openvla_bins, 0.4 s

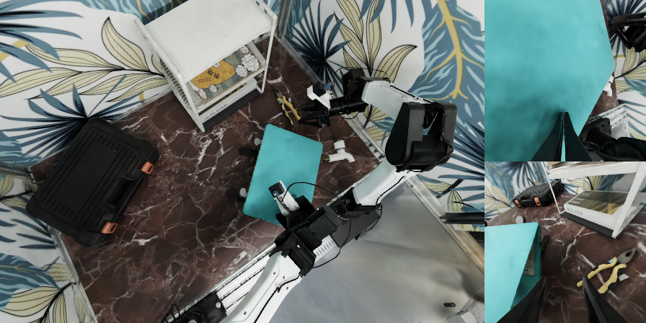R 204 -160 773, -90 15 42, 8 -87 48, 53. L 159 114 693, 10 -44 89, 78 -53 -35, 0. Camera 814, 2 -25 -97

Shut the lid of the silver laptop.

128 128 128 128 128 128 145 114 135 154 119 118 131 0
